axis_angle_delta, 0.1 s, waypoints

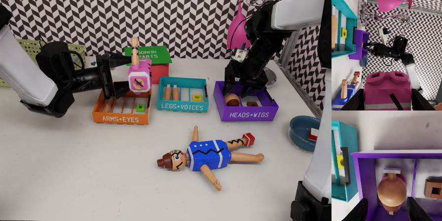R 411 -266 68, 16 21 -96, 0 -98 -21, 55. L 380 28 155, 25 -97 5, 13 9 99, 60. Camera -157 -24 480, 76 -5 -65, -4 -100 3

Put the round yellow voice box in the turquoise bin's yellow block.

right position: 0.1 2.0 4.0; rotation: 0.50 -0.66 0.57 9.6; gripper: 5.4
left position: -0.7 -3.0 -0.6; rotation: 0.16 -0.19 -0.97 6.4; gripper: 2.0
